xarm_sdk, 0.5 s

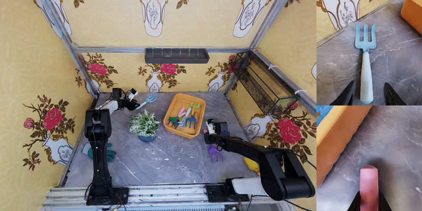R 314 -284 23, 55 4 -84, 10 -99 2, 23. L 575 204 63, 48 -66 -58, -75 -65 12, 40. Camera -60 56 796, 64 -2 -77, -2 -100 0
right.set_servo_cartesian([313.7, -284.3, 23.0, 178.7, -33.3, 6.7])
right.set_gripper_position(225)
left.set_servo_cartesian([575.1, 204.4, 63.3, 168.6, -53.7, -40.1])
left.set_gripper_position(389)

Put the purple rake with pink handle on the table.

right.set_servo_cartesian([320.9, -284.4, 22.4, 178.8, -36.2, 7.8])
right.set_gripper_position(389)
left.set_servo_cartesian([575.1, 204.4, 63.3, 168.6, -53.7, -40.0])
left.set_gripper_position(395)
